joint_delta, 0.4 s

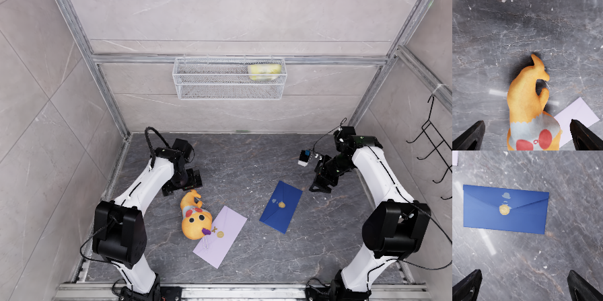R joints -3 102 94 -74 -18 -67, 359 -270 170, 14 31 -94, 91 -43 -1, 89. L joints -14 98 81 -64 0 -29, 340 216 129, 15 -5 -99, 26 -96 9, 89. Camera -112 65 905, 64 0 -77, 0 -100 1

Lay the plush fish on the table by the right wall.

R501503499501499501501 L482460359600499463501
